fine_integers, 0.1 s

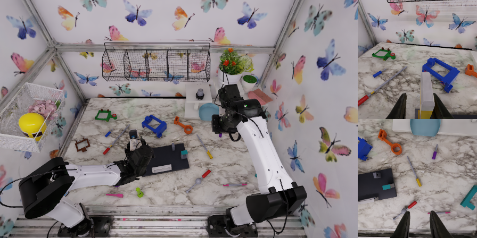R 310 -251 297, 42 1 -91, 1 -100 -1, 26. L 333 115 167, 95 22 -24, 23 -97 -1, 35. Camera -125 -75 881, 63 -1 -77, 0 -100 1
31008,-25113,29679,-30535,-77,-6758,2629,33312,11530,16731,-23487,-2565,-18359,3525

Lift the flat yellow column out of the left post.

31005,-25115,29674,-30546,-78,-6729,2529,33410,11018,16666,-23783,-2487,-18430,3584
